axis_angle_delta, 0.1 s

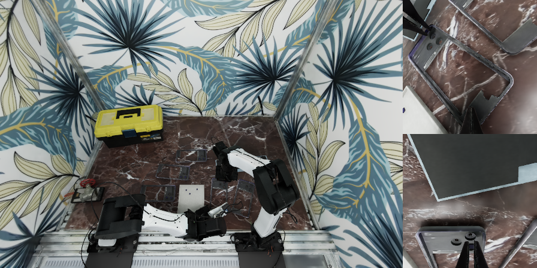R 264 -184 31, -2 -1 -100, -12 -99 1, 6. L 123 -119 19, 59 -37 -71, -77 -52 -37, 0. Camera -110 -61 878, 62 -1 -78, -1 -100 0

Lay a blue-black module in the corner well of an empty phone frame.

right position: 0.0 0.1 0.3; rotation: 0.33 -0.92 0.19 0.6; gripper: 0.3
